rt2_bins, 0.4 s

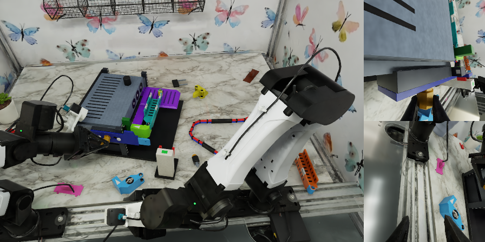R -24 34 91, 34 77 -54, 88 -6 47, 50. L 180 117 100, 34 -75 -57, -23 -65 72, 20. Camera -307 -70 685, 69 -6 -72, -10 -100 -1

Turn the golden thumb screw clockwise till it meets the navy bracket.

0 128 128 128 128 128 128 122 128 127 132 157 132 133 255
